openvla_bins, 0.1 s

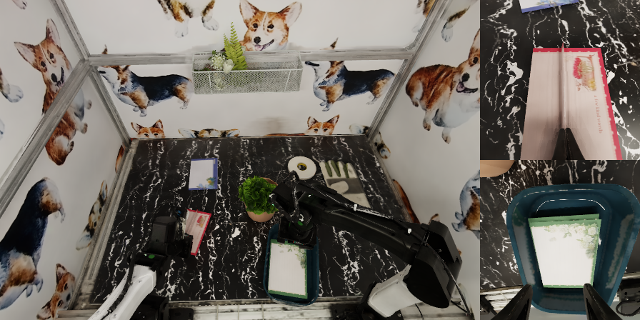R 156 251 782, -6 65 76, 98 19 -9, 54. L -186 260 873, 17 1 99, 97 15 -17, 2. Camera 894, -1 -64 -77

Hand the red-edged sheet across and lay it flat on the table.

128 128 128 129 128 127 147 113 116 141 128 122 120 0
